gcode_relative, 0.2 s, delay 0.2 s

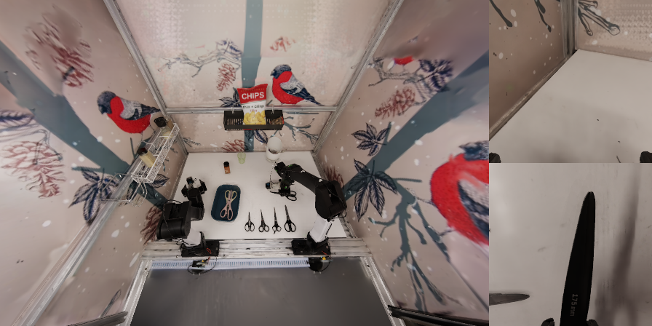R 298 -189 68, -5 -2 -100, 99 -14 -4, 18. L 354 396 117, 88 43 -20, 43 -90 -3, 86. Camera -120 59 894, 64 0 -77, -1 -100 -1

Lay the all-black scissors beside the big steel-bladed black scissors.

T1 G91 G1 X-39.8 Y-33.8 Z-0.7 A-0.4 B0.0 C-20.8 S0.0
